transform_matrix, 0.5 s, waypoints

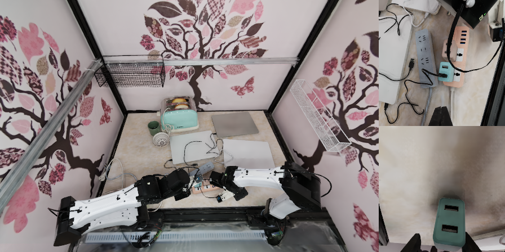R 127 -189 43, 15 -43 -89, 92 38 -3, 44. L 122 77 168, 41 -49 -77, -91 -31 -28, 0. Camera -125 70 883, 64 0 -77, -1 -100 -1
right matrix: -0.350 0.925 0.148 0.127 0.821 0.379 -0.428 -0.189 -0.452 -0.029 -0.892 0.043; gripper: 0.044
left matrix: 0.102 -0.908 0.406 0.122 -0.813 -0.311 -0.492 0.077 0.573 -0.280 -0.770 0.168; gripper: 0.000

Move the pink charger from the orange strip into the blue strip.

right matrix: -0.232 0.953 -0.198 0.150 0.918 0.281 0.279 -0.082 0.321 -0.117 -0.940 0.105
left matrix: -0.002 -0.871 0.492 0.132 -0.844 -0.262 -0.469 0.066 0.537 -0.416 -0.734 0.170
